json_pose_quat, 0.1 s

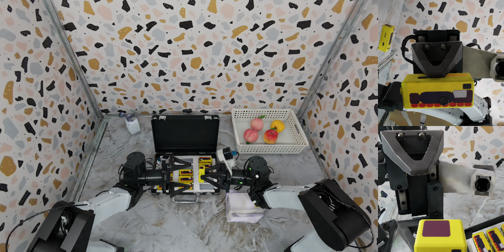R 254 -7 195, 9 100 -2, 93 -9 -36, 24. L 244 56 202, 10 -99 -8, 36 -4 93, 94. Camera -126 47 873, 67 0 -74, 1 -100 0
{"right": {"position": [0.254, -0.007, 0.195], "rotation": [0.560, -0.607, -0.375, -0.422], "gripper": 0.024}, "left": {"position": [0.244, 0.056, 0.202], "rotation": [0.672, 0.716, 0.169, -0.086], "gripper": 0.094}}

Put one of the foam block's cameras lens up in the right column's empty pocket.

{"right": {"position": [0.252, -0.006, 0.202], "rotation": [0.562, -0.599, -0.377, -0.428], "gripper": 0.014}, "left": {"position": [0.244, 0.056, 0.203], "rotation": [0.672, 0.715, 0.171, -0.087]}}
